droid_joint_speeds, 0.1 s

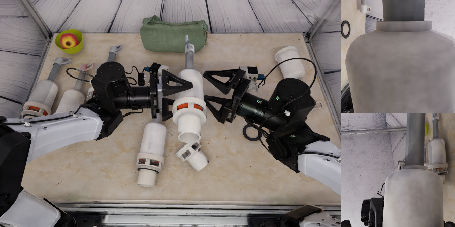R joints 20 72 32 32 -38 89, 316 -82 241, 53 84 -10, -11 -5 -99, 85. L joints -29 98 48 46 57 -95, 303 -26 223, 7 -100 -5, 15 -4 99, 72. Camera 5 1 695, 47 2 -88, 1 -100 -1

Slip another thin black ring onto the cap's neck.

[-0.34, -0.14, 0.30, -1.70, -0.38, -0.98, 0.09, 0.12, -0.35, 0.22, -1.73, -0.22, 0.67, 0.37]
